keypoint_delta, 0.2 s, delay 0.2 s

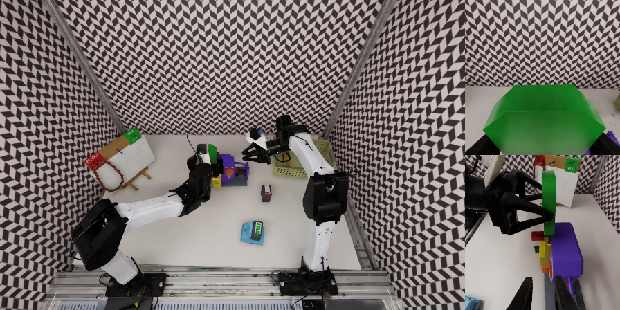R 49 638 515, -91 41 -2, -2 0 100, 24. L -103 640 518, 0 15 99, 100 -3 1, 80. Camera 878, 0 78 63, 100 0 0

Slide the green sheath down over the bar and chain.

R500500500500500496500500505 L504523503487511498509503498
